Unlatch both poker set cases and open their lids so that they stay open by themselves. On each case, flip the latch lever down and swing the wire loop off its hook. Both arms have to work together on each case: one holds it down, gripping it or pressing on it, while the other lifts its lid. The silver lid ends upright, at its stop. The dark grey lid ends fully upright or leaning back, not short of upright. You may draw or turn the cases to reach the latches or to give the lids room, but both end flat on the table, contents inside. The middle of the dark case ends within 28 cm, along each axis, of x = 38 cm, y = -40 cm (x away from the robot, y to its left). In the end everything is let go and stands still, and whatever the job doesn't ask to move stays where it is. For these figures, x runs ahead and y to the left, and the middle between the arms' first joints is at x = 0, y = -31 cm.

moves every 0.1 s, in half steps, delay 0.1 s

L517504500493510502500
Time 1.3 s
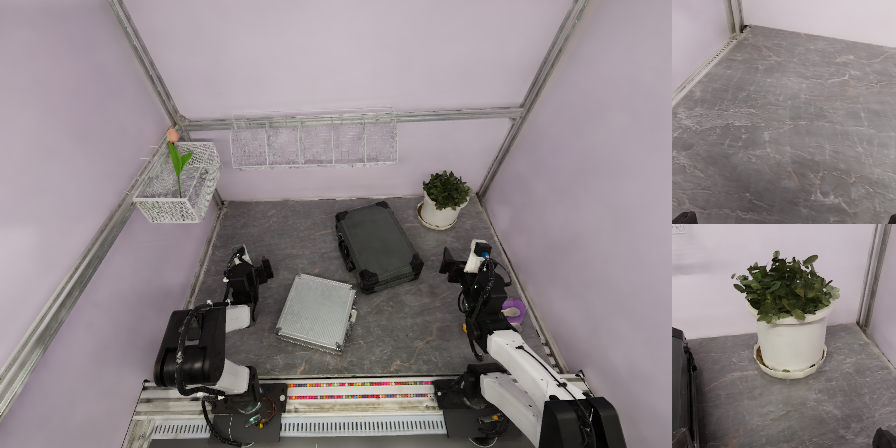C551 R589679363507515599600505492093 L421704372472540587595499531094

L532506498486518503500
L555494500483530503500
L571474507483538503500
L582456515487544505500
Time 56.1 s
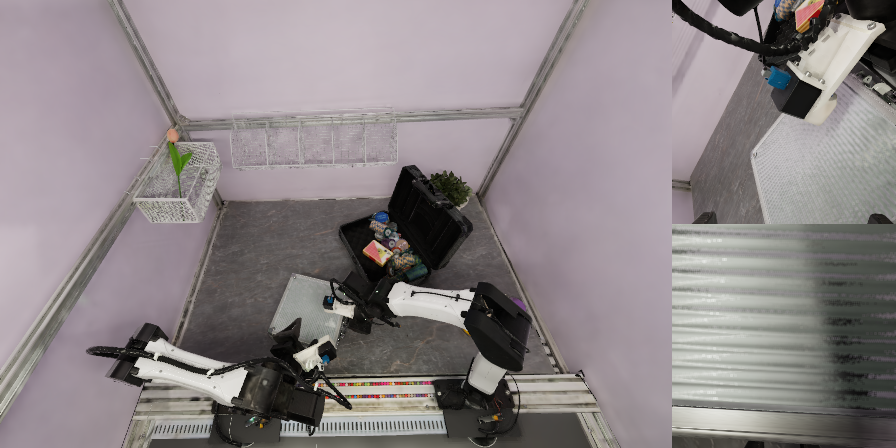C551 R507718322471596502522505597019 L478685307525539589548575454075

R527490506497502448500
R523490508499504458500
R517490511501504465500
R516492512504504473500
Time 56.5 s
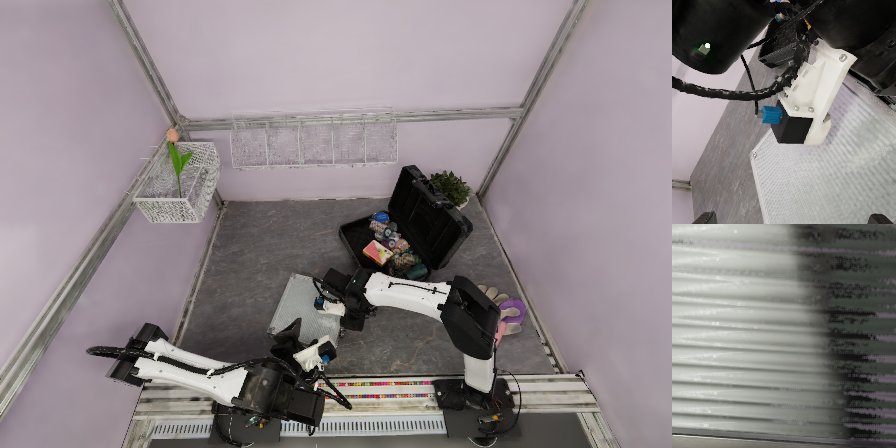C551 R507716322493600497521505598019 L478685307525539589548575454075

R514494511505504483500
R514496511507504490500
R513496512508502491500
R513496512508502491500
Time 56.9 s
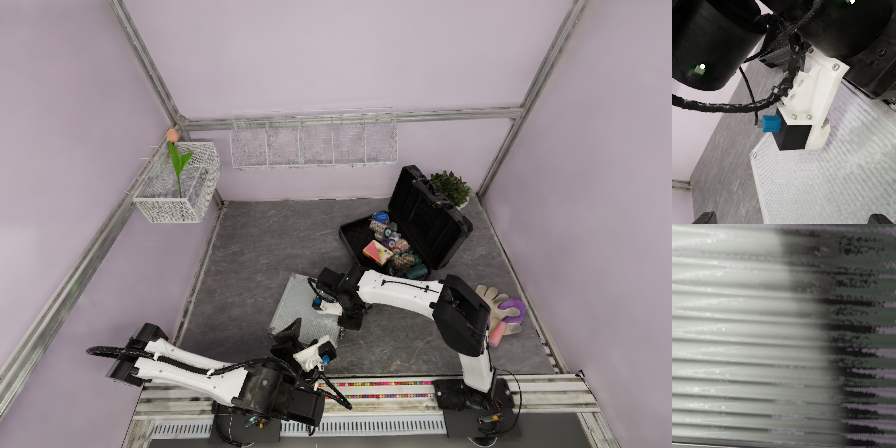C551 R507716322498600496522505598018 L478685307525539589548575454075

R513496512508502491500
R512496511507502493500
R512496511506502494500
R512496511504504496500
R509496511504502496500
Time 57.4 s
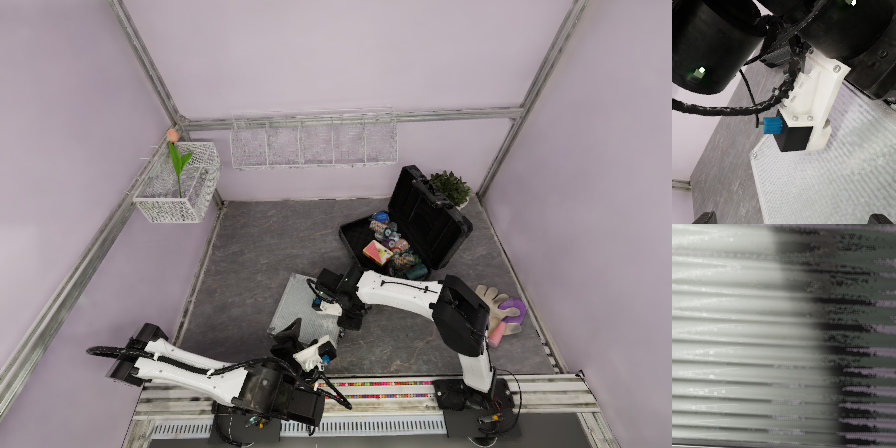C551 R508716322501600497522503598017 L478685307525539589548575454075

R502496507503502500506
R494496503
R493498502
R492498500
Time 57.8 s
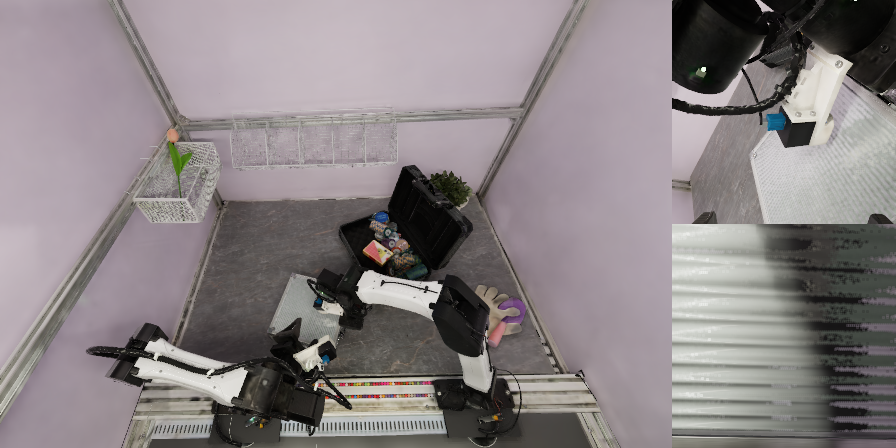C551 R509716323504600499522500598012 L478685307525539589548575454075

R493498502
R493498502
R493498502
R494498500
R496498499
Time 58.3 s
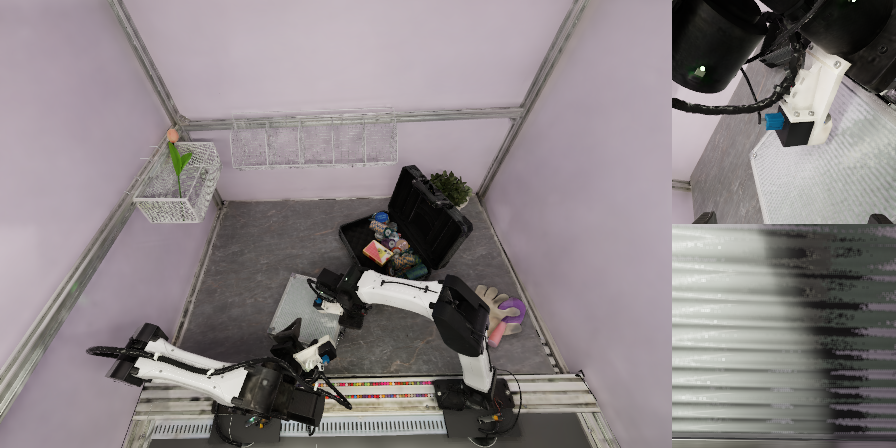C551 R509716324503600499522500597012 L478685307525539589548575454075

R497498497
hold
hold
hold
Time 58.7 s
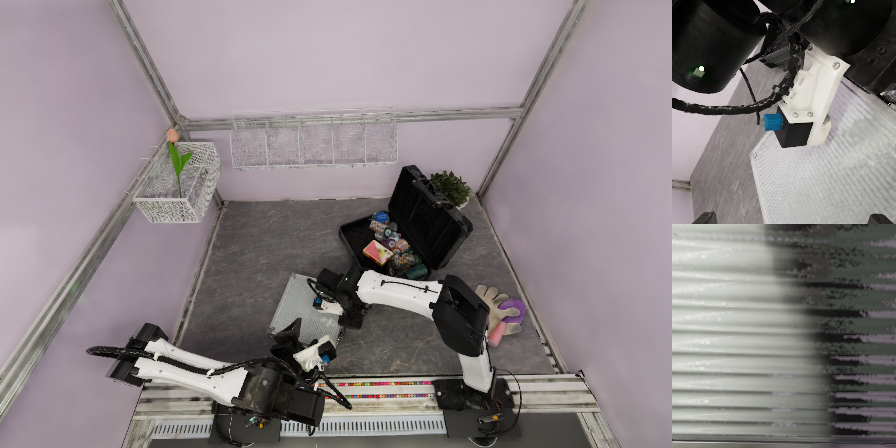C551 R508716323502600499522500597012 L478685307525539589548575454075

R497478500500500503500
R494460503502498507500
R494452506505498518500
R499450507508498530500
R506456514509498539500
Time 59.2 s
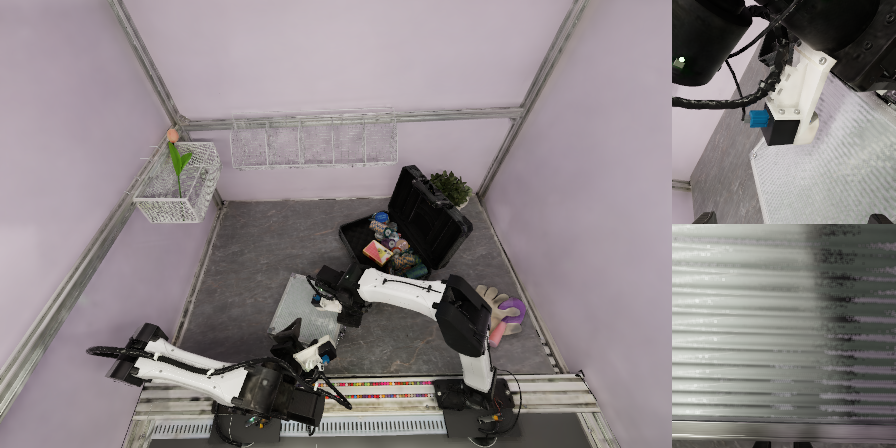C551 R507712324497600500523501597012 L478685307525539589548575454075

R508466521512496545500
R502476527512496548500
R495480531514494552500
R489480534515494553516
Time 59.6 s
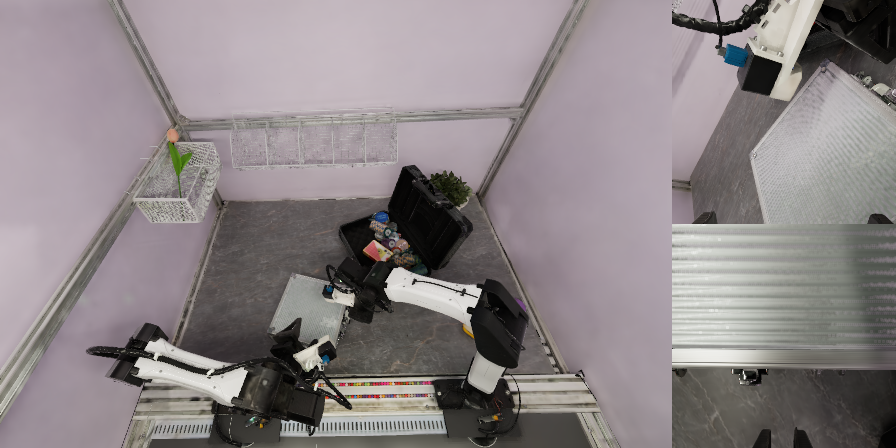C551 R511708327478597504525502597012 L478685307525539589548575454075

R488480538518494553516
R485492533517496546524
R482502524516496541515
R479500516513494529508
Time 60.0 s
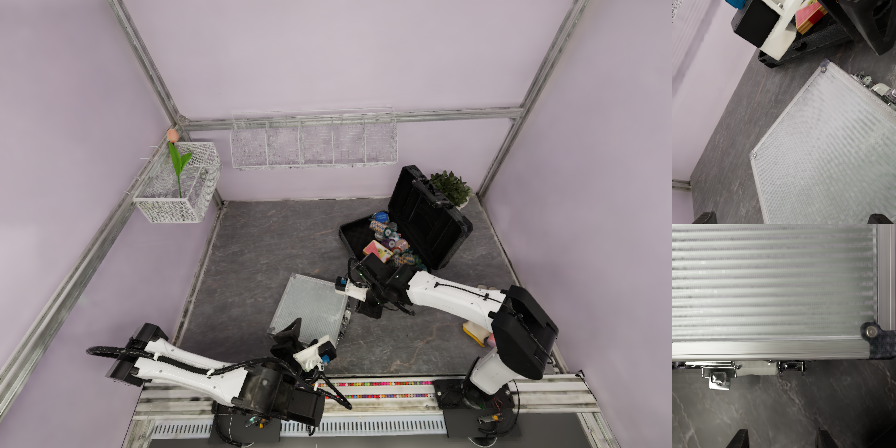C551 R513708332458590509527503596038 L478685307525539589548575454075

R478502509510494521500
R475496509509494514500
R480506503506494508500
R487516499503494503500
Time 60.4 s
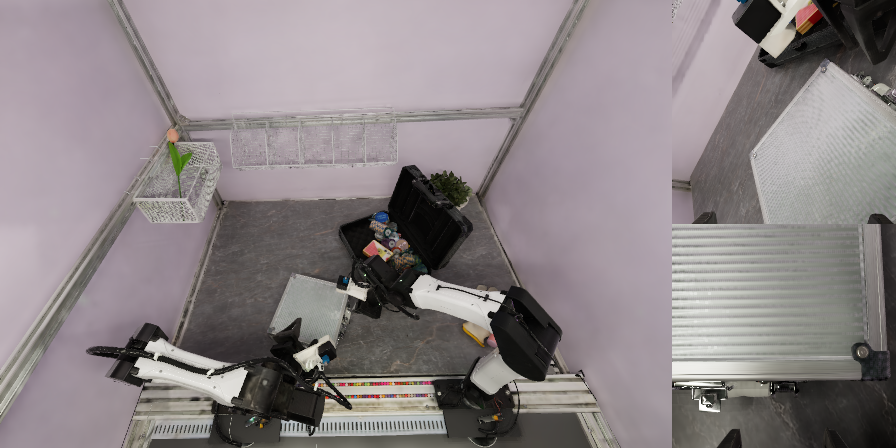C551 R510709334450586512527502596042 L478685307525539589548575454075

R489524497
R490530496
R491526495
R496520493
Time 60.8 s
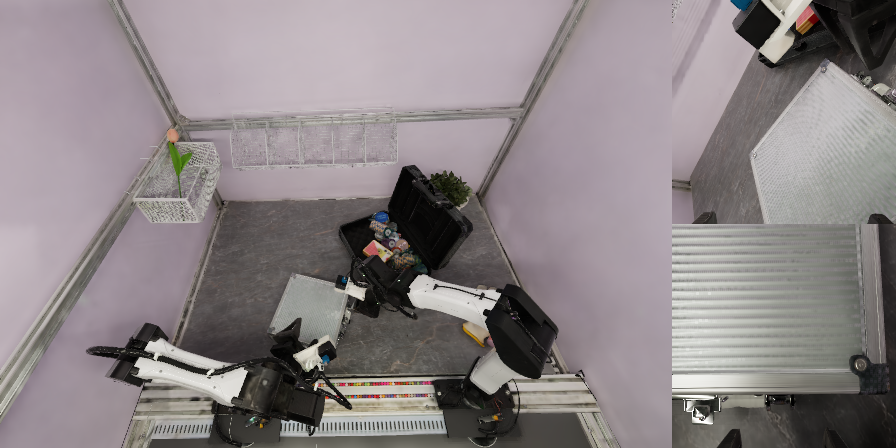C551 R509710334449585512526502596042 L478685307525539589548575454075

R497516492
R497516492
R497516492
R497516492
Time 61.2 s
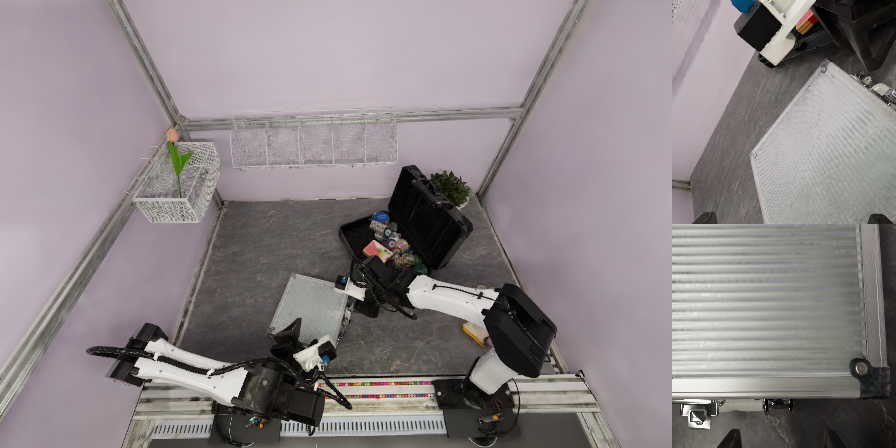C551 R509711335449585513526501596042 L478685307525539589548575454075

R497514492
R497508494
hold
hold
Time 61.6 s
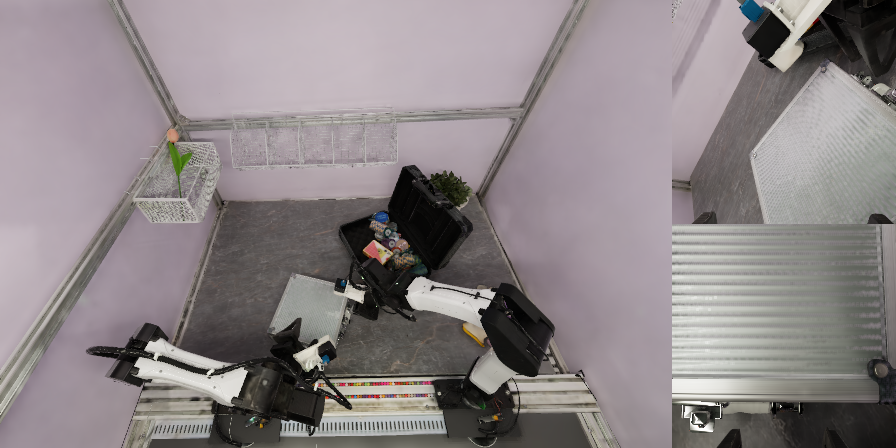C551 R509713334449585512525501597042 L478685307525539589548575454075

hold
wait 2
R496508502
R490514504500500500500
R486524506
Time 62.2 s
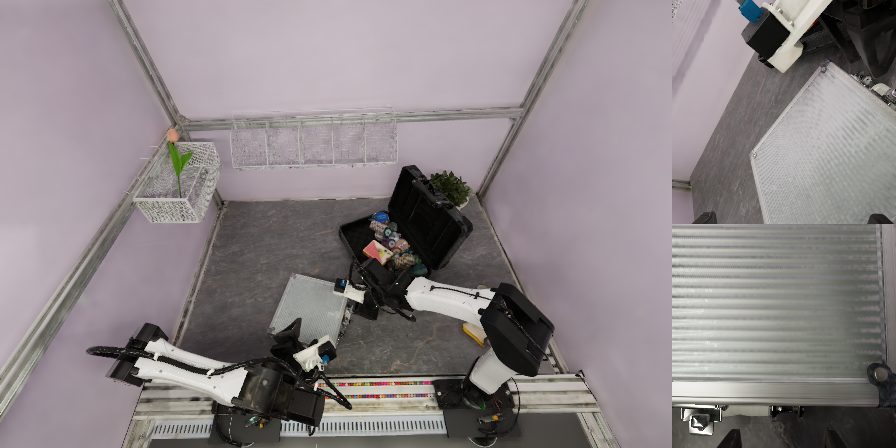C551 R508713334449585512524501597042 L478685307525539589548575454075

R485526505
R485520505
R487514505
R492506506501504501495
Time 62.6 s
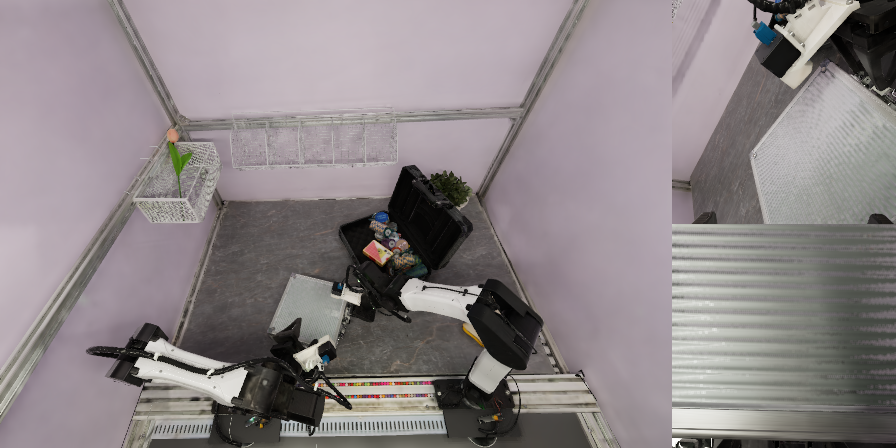C551 R506718334450586511523501597042 L478685307525539589548575454075

R496502507500504500495
R499500504500504500494
R502500504
R500498506
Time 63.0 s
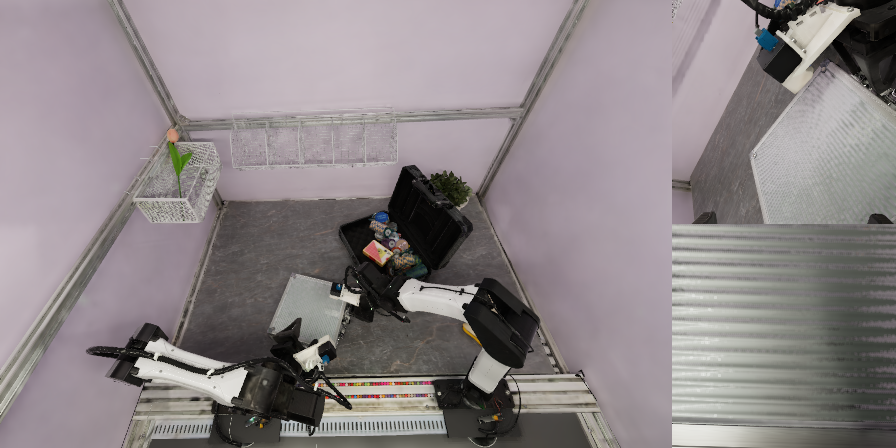C551 R505718334449585511523501597036 L478685307525539589548575454075

R500498506
R502498504
R500498506
R502498504500502500495
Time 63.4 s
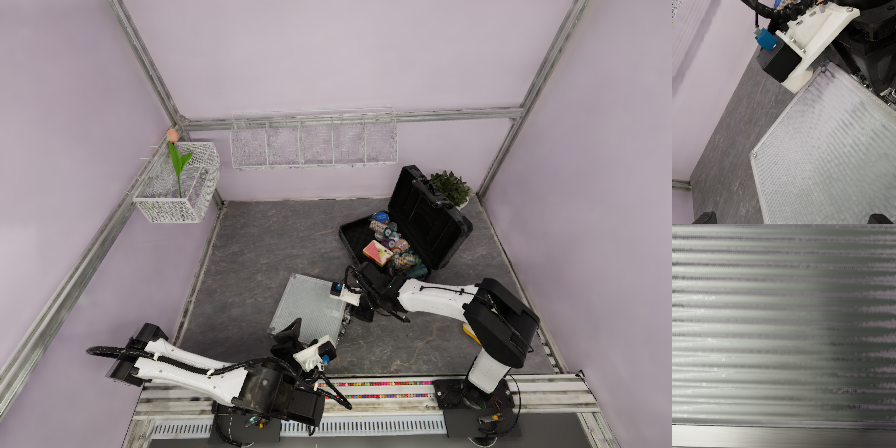C551 R505718334449585511523502597035 L478685307525539589548575454075

R502498504500502500495
R500498503500502500492
R499498504500502500492
R502498504500502500492
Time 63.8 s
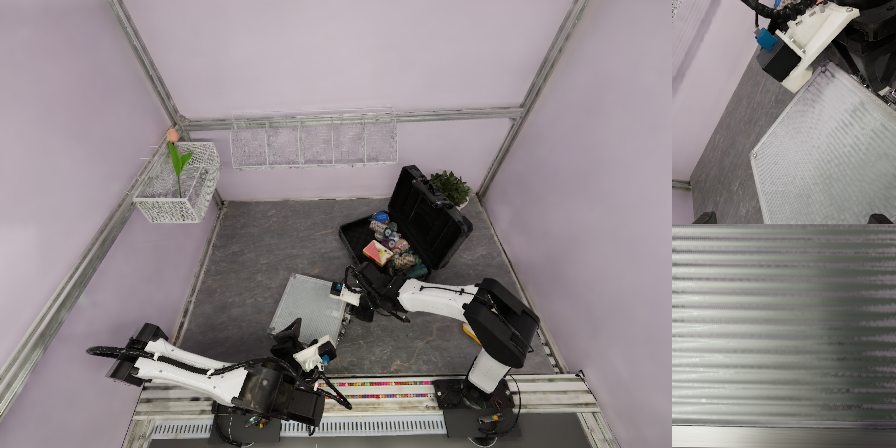C551 R505718334449585511524502597027 L478685307525539589548575454075

R499498501500500500493
R499498499500498500495
hold
R497498497
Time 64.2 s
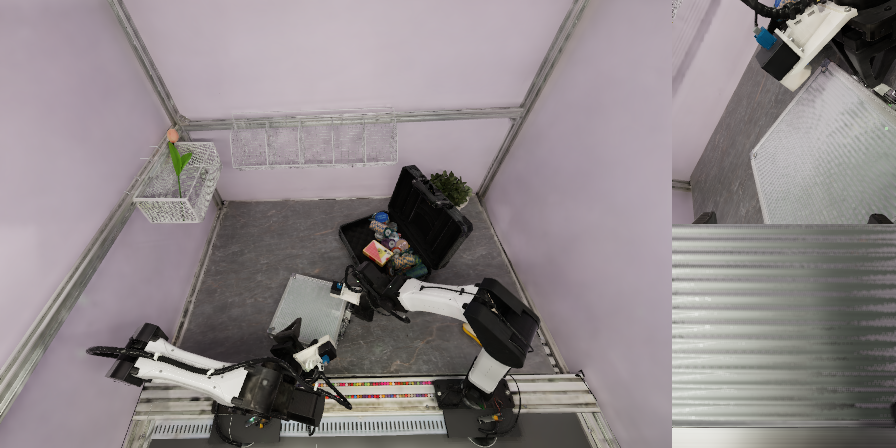C551 R506718335450586512525501597018 L478685307525539589548575454075

R497498497
R497498497
R510506490497500494495
R522514485493500487495
R522510485489500473493
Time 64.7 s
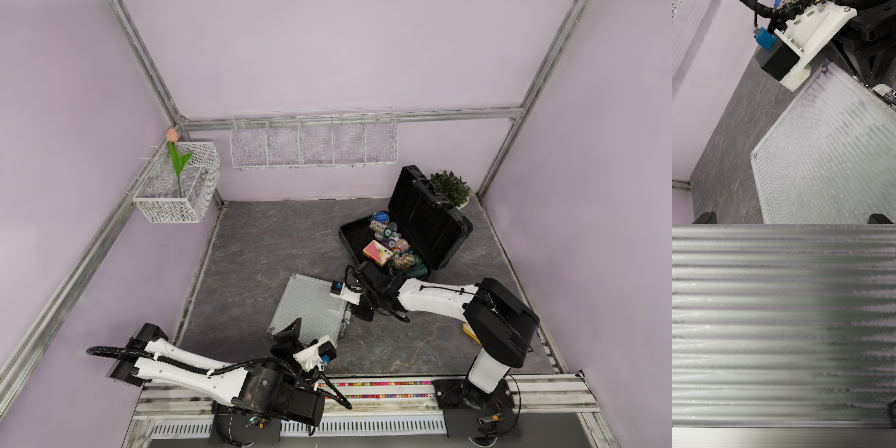C551 R506718335450586512525501597016 L478685307525539589548575454075

R524506484486500462494
R524502487486500451495
R524500487486498448495
R514496491489498451506
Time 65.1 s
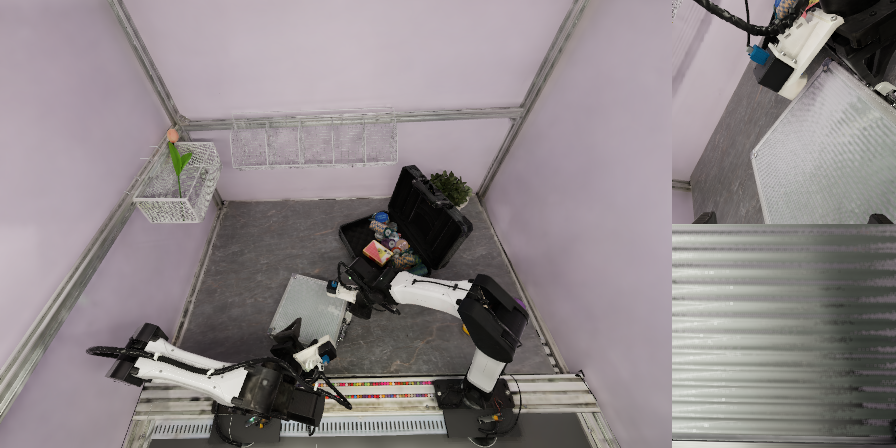C551 R506718334463593507526503597015 L478685307525539589548575454075

R506492494492498456500
R511488491494498466500
R520480488497500477500
R518474498497502483500
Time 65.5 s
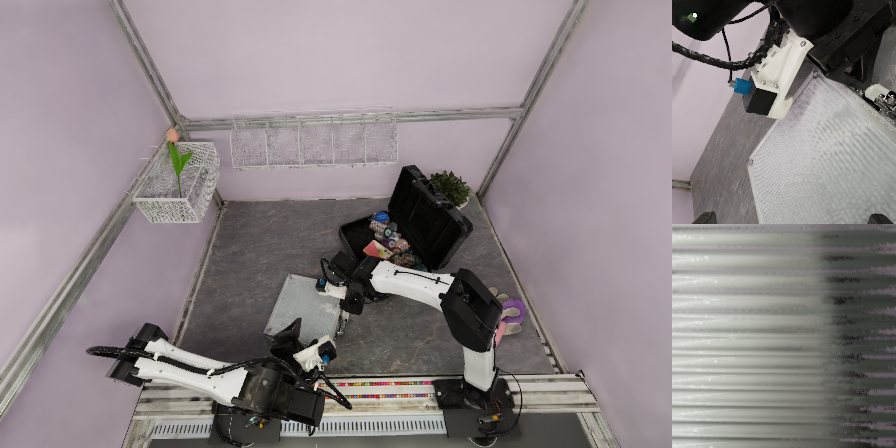C551 R504715335479598502525503597015 L478685307525539589548575454075

R507464510498502487500
R492450526500504494500
R480440536503506503500
R467432546506508511500
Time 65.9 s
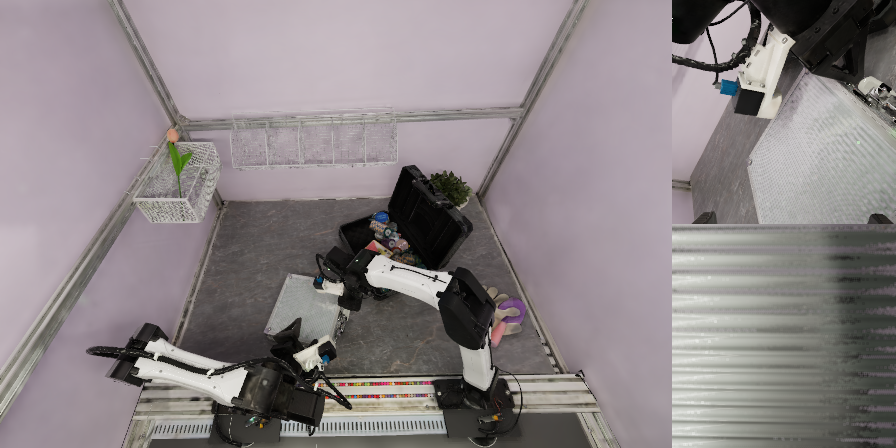C551 R504711336485599500525503597015 L478685307525539589548575454075

R456424555507508518500
R449422559509510522500
R445422561509510525500
R445428558508510524500
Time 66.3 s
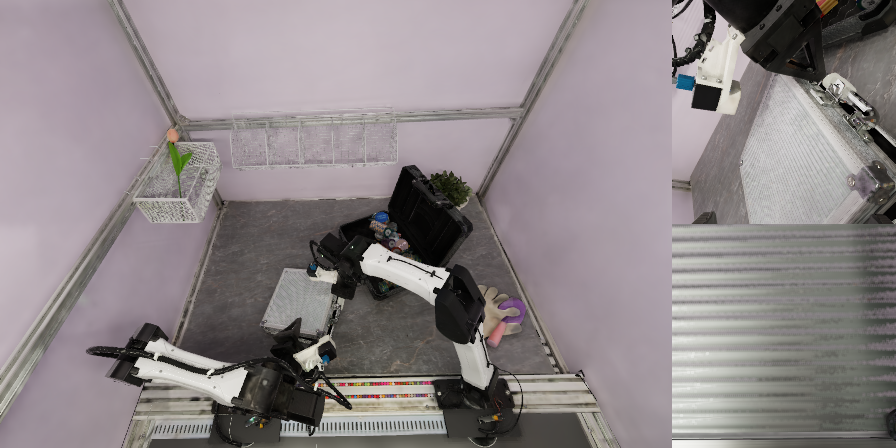C551 R499702342482598503526502596015 L478685307525539589548575454075

R446432554508508524500
R449440548508508524500
R454446542506508522500
R467456532506506520500
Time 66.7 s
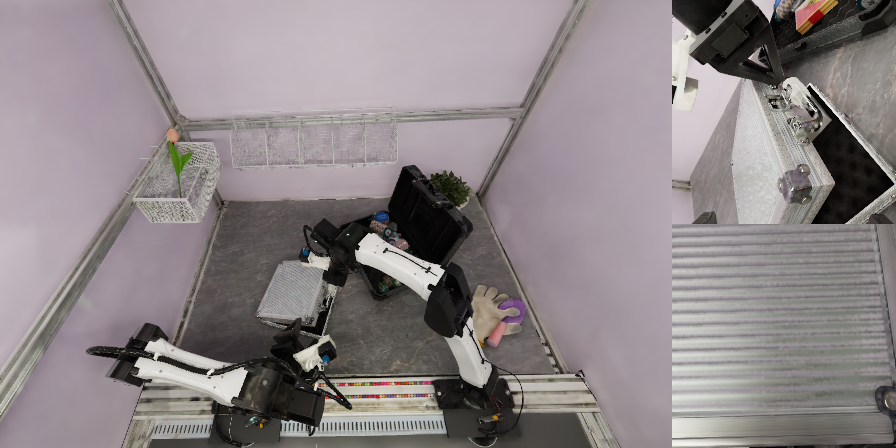C551 R492696349476597506528501596015 L478685307525539589548575454075

R477466525503506517500
R483472517503506514500
R483474517503506514500
R486476517503506514500
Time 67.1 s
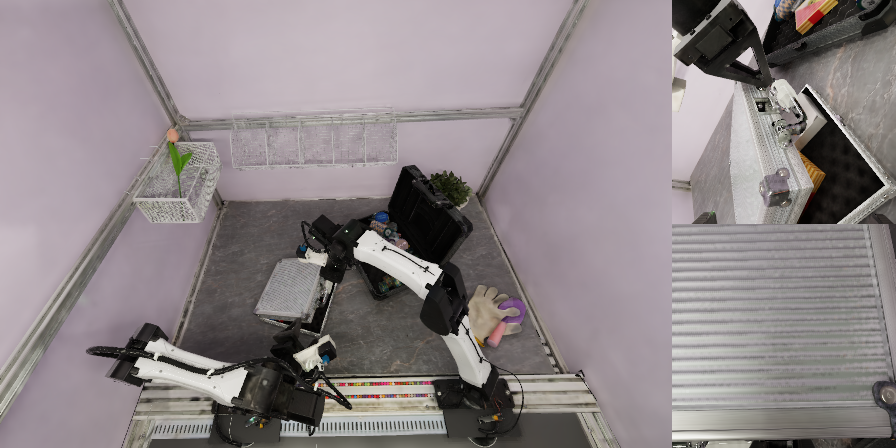C551 R490694350474596507528501596015 L478685307525539589548575454075

R486476517503506514500
R485476516503506514500
R486478514505504513500
R486480512503504511500
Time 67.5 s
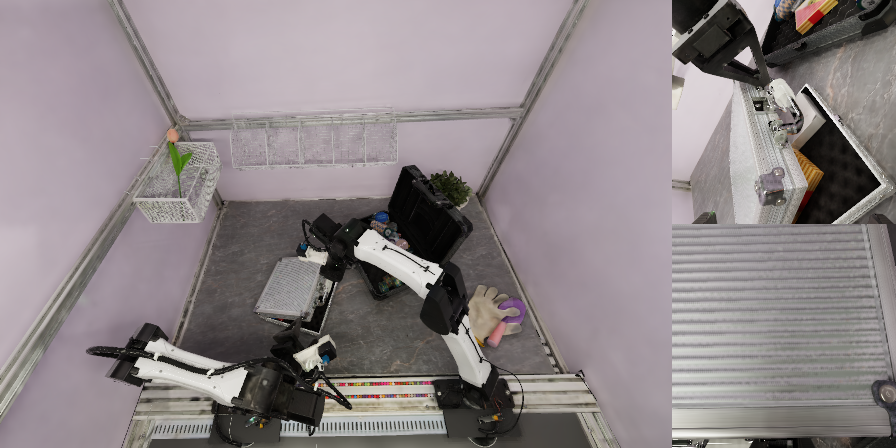C551 R490693351473596507530502595015 L478685307525539589548575454075

R489482506503500508500
R493484502503500506500
R494488500
R497492497
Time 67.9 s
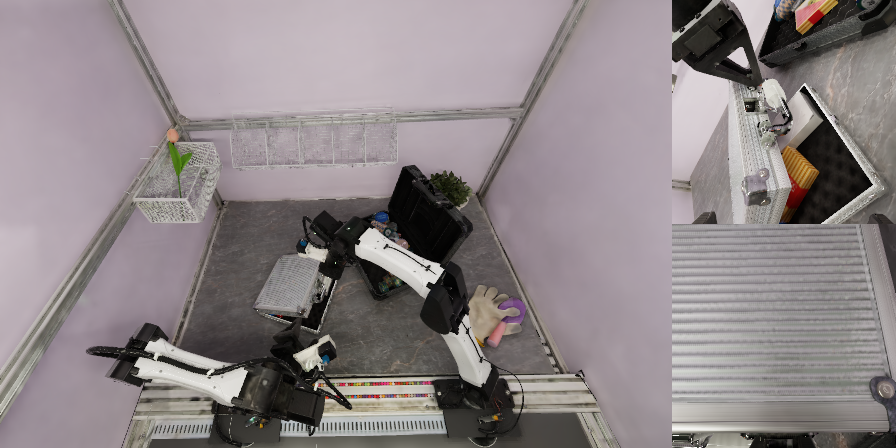C551 R488692352470595508531502595015 L478685307525539589548575454075

R499494499
R500494497
R501494496
R501496496
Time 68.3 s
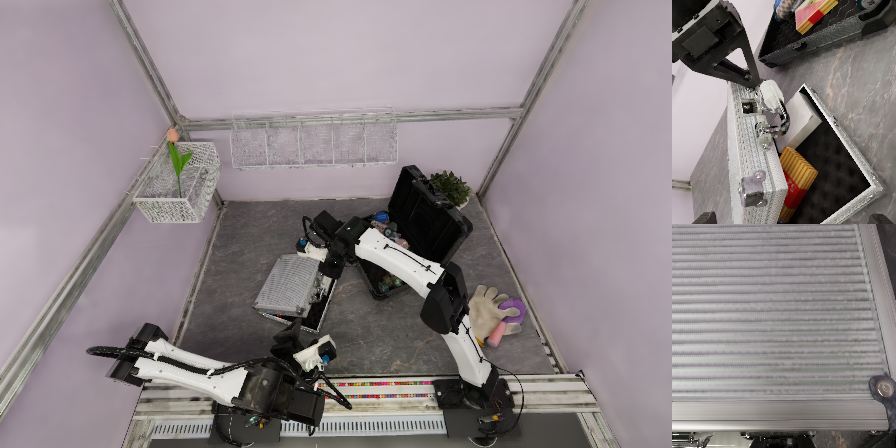C551 R488692353469595509532502595015 L478685307525539589548575454075

R503496497
R504496498
R503496500
R504496498
R504498498
R504498498
R504498498
R506500497
R506504497
R507506498
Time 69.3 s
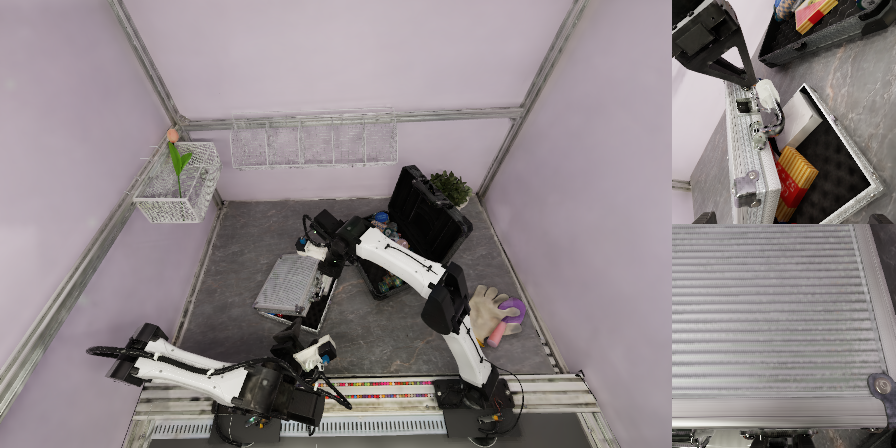C551 R488690353467594509532501595015 L478685307525539589548575454075

R507508498
R506510497
R506510497
R506510497 L479502505503490500500
R507508498 L458506509504478501500
R507508498 L447508513509472505500
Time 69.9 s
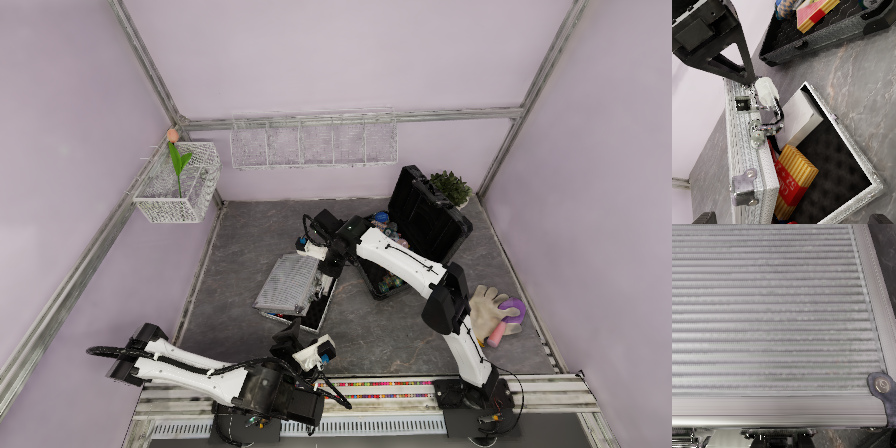C551 R487690353467594510532501595015 L476686307523539589550574455075

R507508498 L445508514513470512500
R506508497 L445506522514470511500
R506508497 L443506531514468511500
R506508497 L470506552510482504500
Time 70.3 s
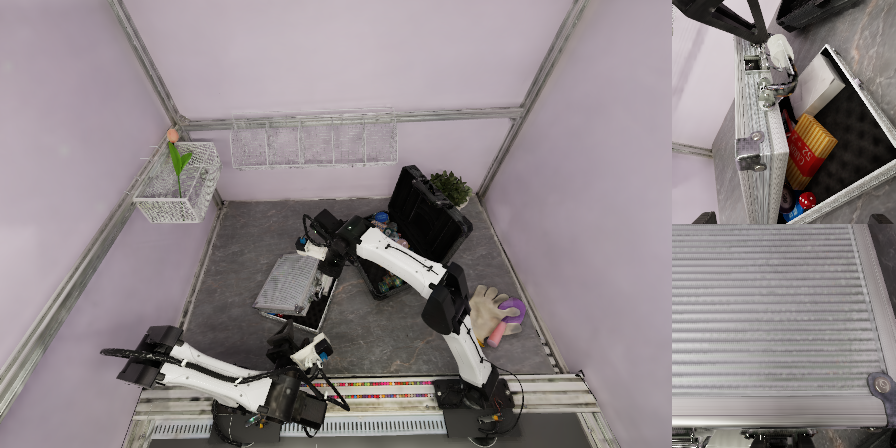C551 R487690353467594510532501595015 L470689309507537593549580465075

R507508498 L497512569507498504500
R506508497 L520508558504510501500
R506508497 L528504557507514504500
R506508497 L523508563510512510500
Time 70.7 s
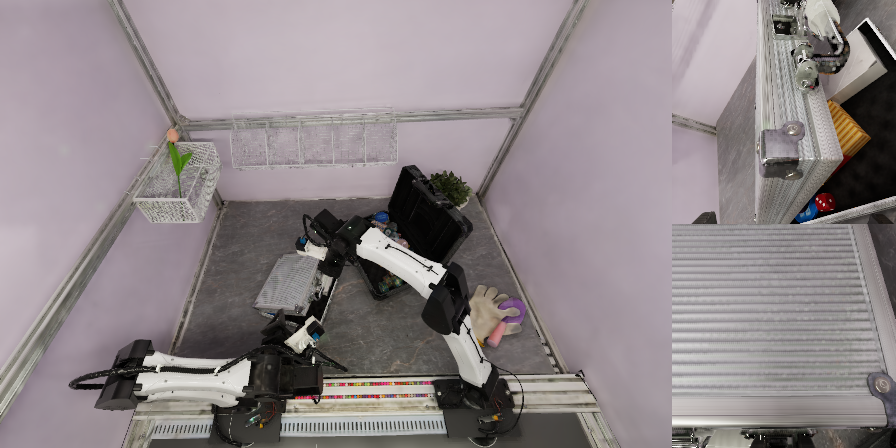C551 R487690353467594510532501595015 L464692318499536593555578471075

R504508498 L510516559506506511495
R503506500 L512514548503508508495
R503506500 L525502529501512501495
R503506500 L524498515501512499492
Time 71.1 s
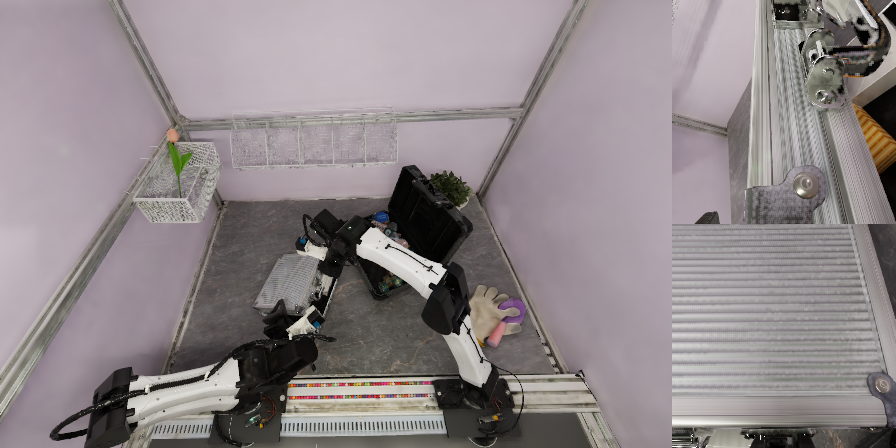C551 R487690353467594510532501595015 L462695327494533594550583474072

R503506500 L524496507501510496495
R501506499 L517498502501508496492
R501506499 L511500503498506496492
R501506499 L510504501498504496492
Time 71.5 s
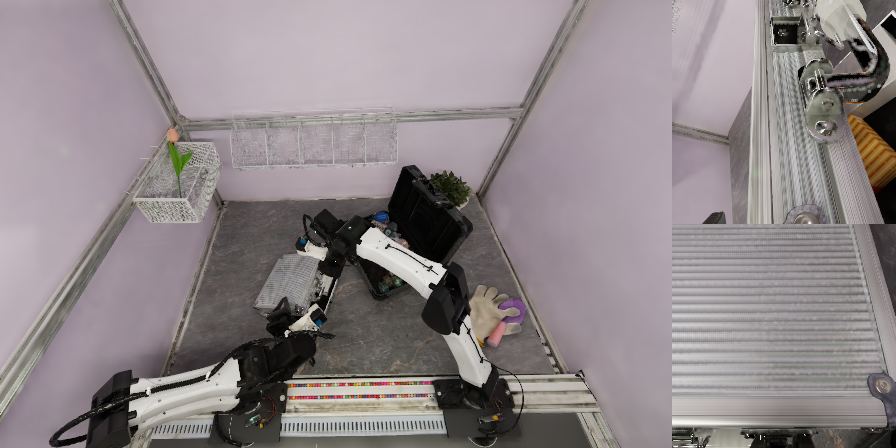C551 R488690353467594509531502595015 L464694328497532595549583473064

R500506500 L507504501498504496492
R501504499 L504502501500502497492
R500504500 L503502500500500497492
R500504500 L500500500500500500492
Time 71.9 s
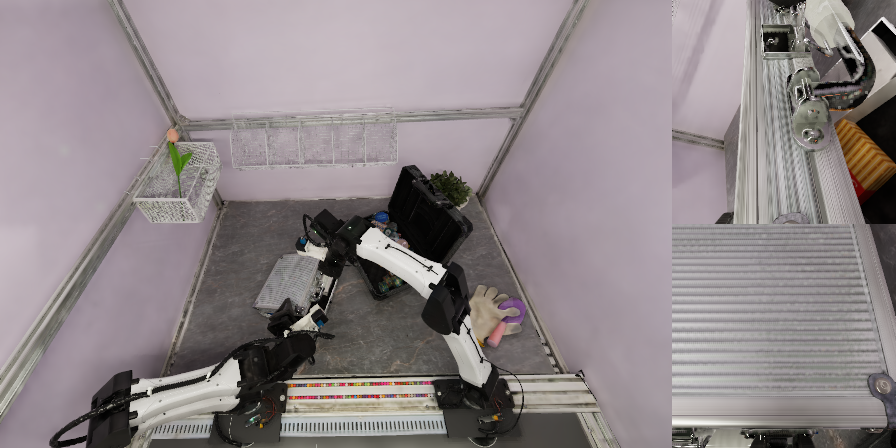C551 R488690353467594509531501595015 L465695328499533594549582472054

R500504500 L500498500501500499492
R500504500 L499498499501500499492
L499500499500500500492
R500504500 L499502499499500501492
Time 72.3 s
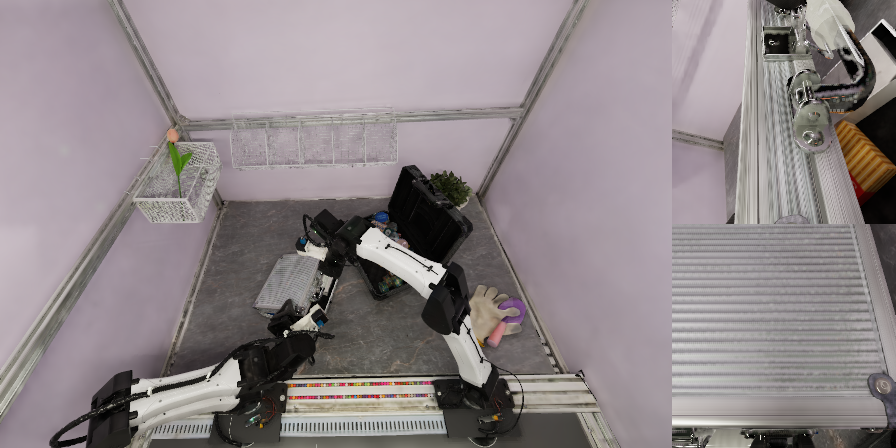C551 R488690353467594509531501595015 L465695328499533594549582472045

L499502499499500501492
L499500499499500501492
L499500499499500501492
L500500500500500500492
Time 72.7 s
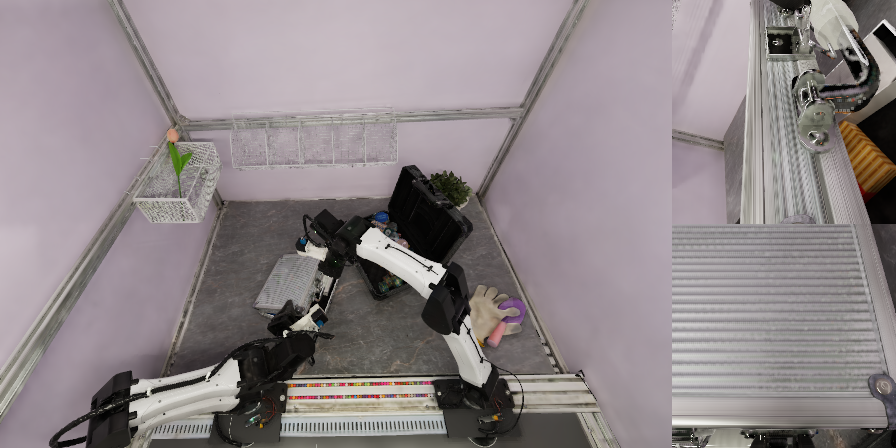C551 R488690353468594509531502595015 L465695328499533595550582472038

L499500499500500500495
L499500499500500500495
L500500500499500501506
L497502500
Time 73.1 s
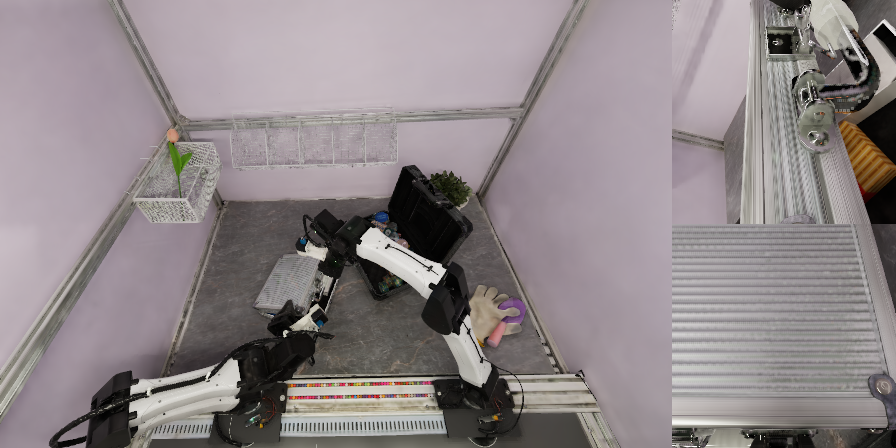C551 R488690353468594509531502595015 L465695328499533595550582472038

R503504497499500499528
R508506494496500496528
R499478501500502506518
R486448514507504515500
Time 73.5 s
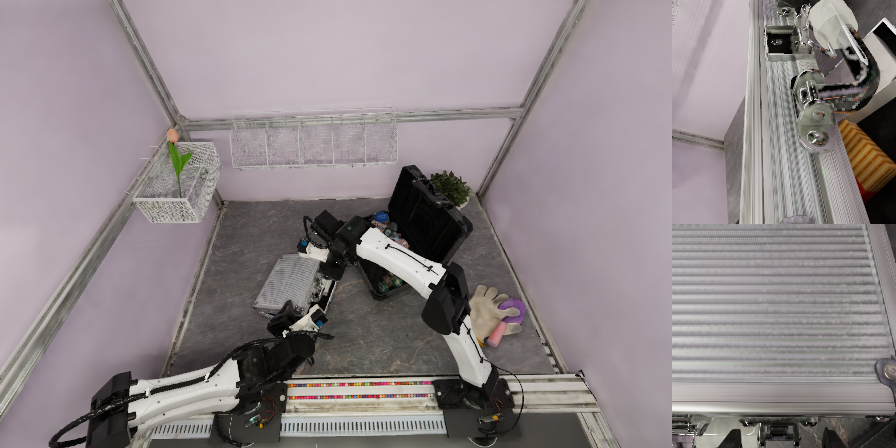C551 R490691351471595507532502595042 L464695328499533594549582472038

R488436516511512529500
R493428513511522541500
R509448503508530549495
R507456501508536555495
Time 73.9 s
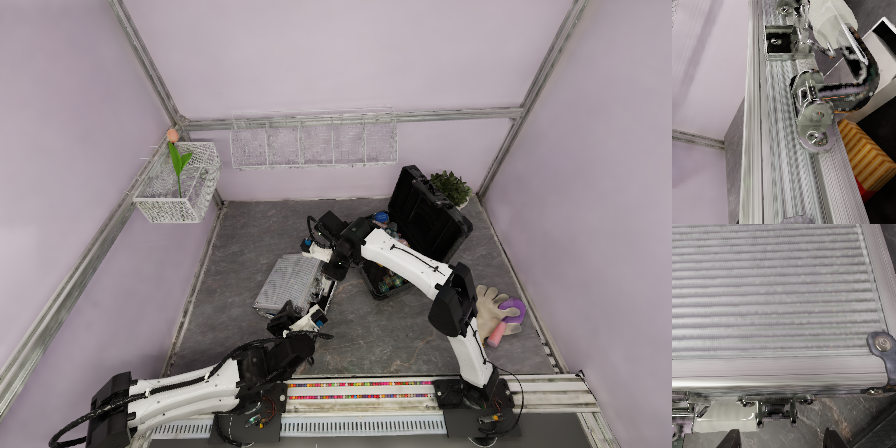C551 R493690351468594509536503593042 L464695328499533594549583472038

R496470504510536559492
R482478513511536563492
R475484518513536565492
R472480520511538566492
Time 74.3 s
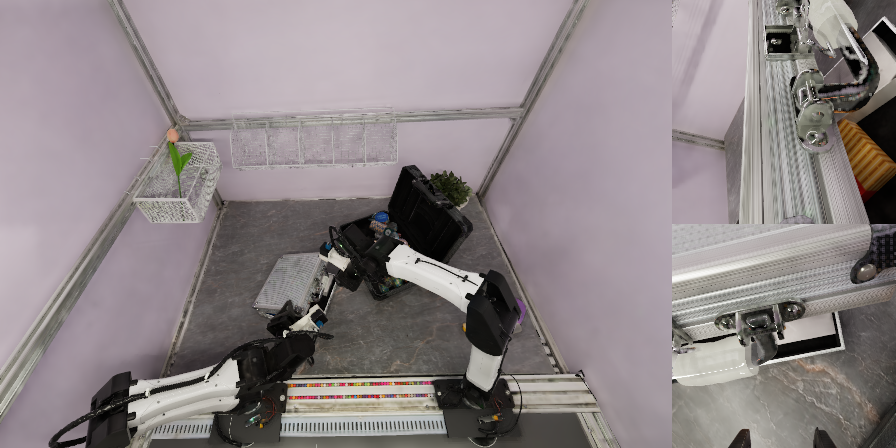C551 R500696346457589515551510585031 L464695328499533594549583471038

R468474525513538568492
R465470528514538569492
R464470532514538569492
R463470533513538568492
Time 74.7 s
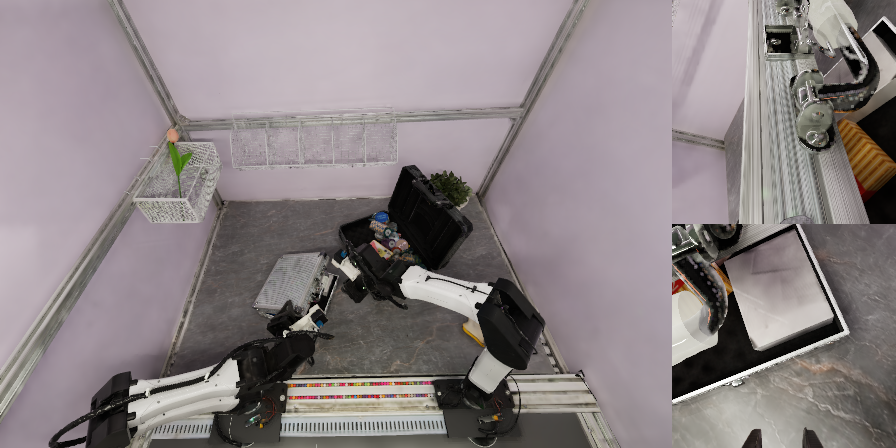C551 R502705344446580524564521574020 L464695328499533594549583471038

R456472538513536565492
R451472542514536563494
R435478551514530555495
R422494553514524546495
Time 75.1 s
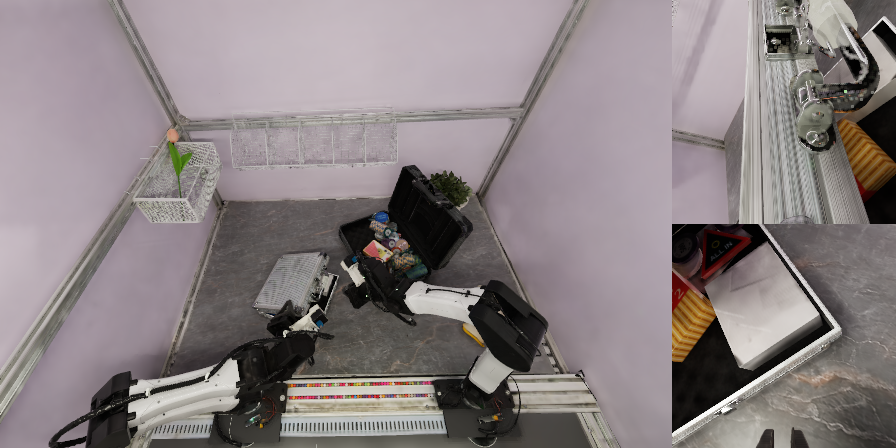C551 R501711346436569535571534562008 L464695328499533594549583471038

R420508548511516535495
R426508548513510529500
R440496542513506527500 L503502500
R453488535513504524500 L504504498499502499500
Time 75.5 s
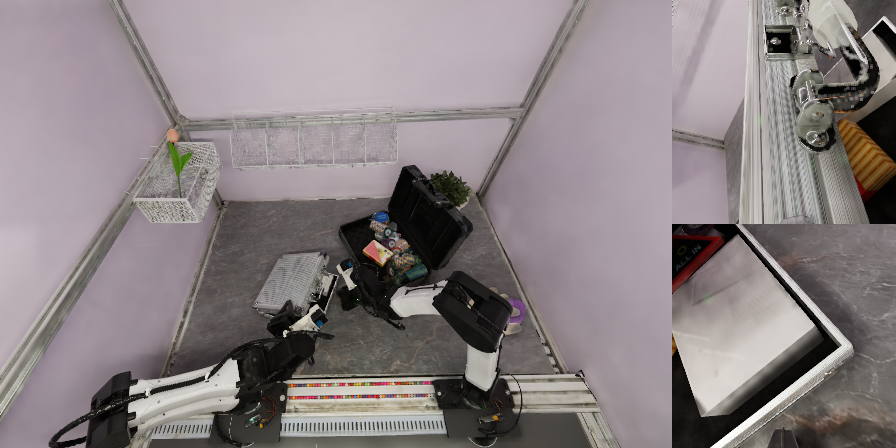C551 R494723349435566538573539556000 L464695328499533594549583471038

R464472526515502522506 L501502499494504494500
R468468522512502520500 L501498499491506489500
R471468519512502517500 L500492497485510481500
R473470516510502515500 L500490497481514474500
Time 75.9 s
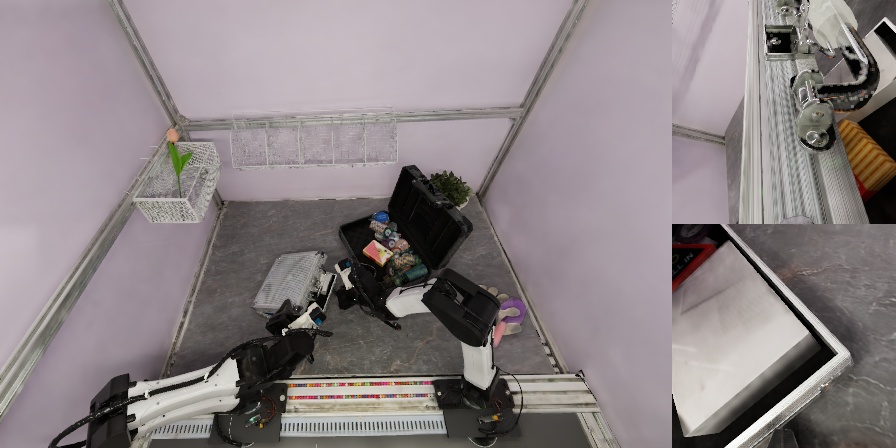C551 R492724351433563541572540557000 L463694329498534594551581472038

R473470513509500514500 L496482499478518465500
R473470513509500514500 L496480499478520459500
R475470512509500514500 L496476499476524455500
R476470510507500513500 L499476499478528457500
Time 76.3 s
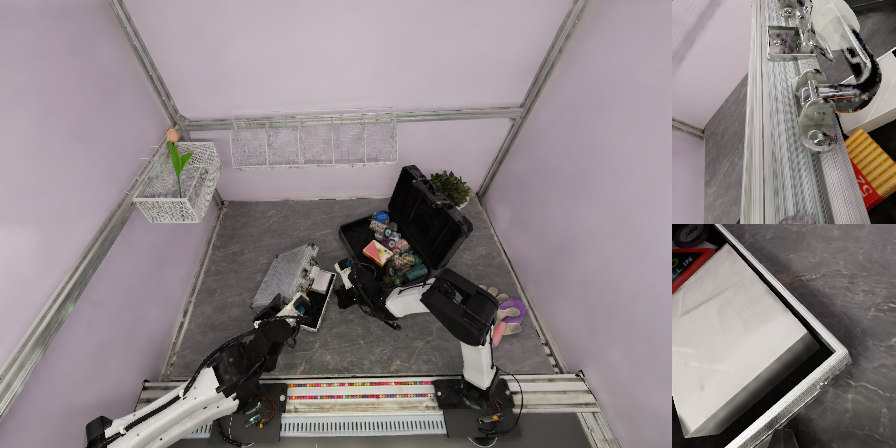C551 R492724352433562542572540556000 L458688331504538592568567469038

R479470508506498511500 L499478499478530457500
R483472506504498510500 L500478497481532457500
R486478503504498507500 L500480497482532458500
R492484500503498506500 L497482497483532457500
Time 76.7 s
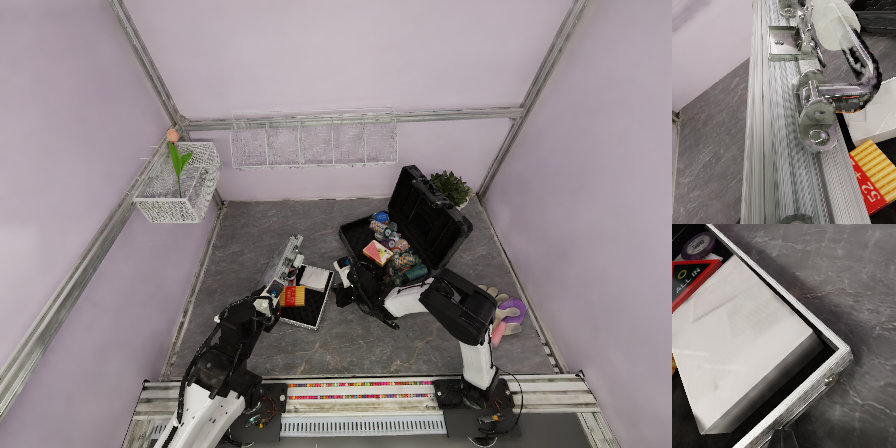C551 R490722354432559544572541556000 L449682334512543590583545468037

R496490499 L497484500486532456500
R499494499 L494486503486532456500
L493492504488530455500
L493494504488528458500
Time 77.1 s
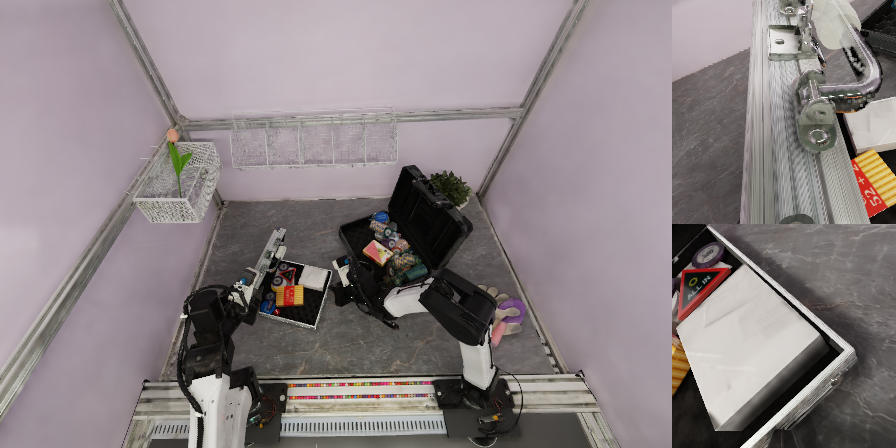C551 R489721354430556544570542557000 L439678337520545587592523467037

L510498498494528469500
R504500498 L513500495495526473500
R504500498 L514504494495522476500
R504500498 L513504495495522473500
